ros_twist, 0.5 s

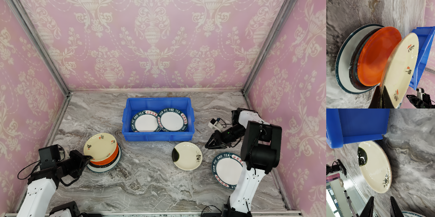R 309 -265 71, -12 71 -69, 13 -68 -72, 24. L 243 287 95, 63 -37 -68, 57 -36 73, 4. Camera -118 -49 887, 63 0 -78, 0 -100 -1

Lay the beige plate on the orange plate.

right_twist: {linear: {x: -0.011, y: 0.032, z: -0.060}, angular: {x: 0.01, y: 0.03, z: -0.01}}
right_gripper: {position: 0.024}
left_twist: {linear: {x: 0.007, y: 0.004, z: -0.072}, angular: {x: 0.05, y: -0.02, z: -0.02}}
left_gripper: {position: 0.000}
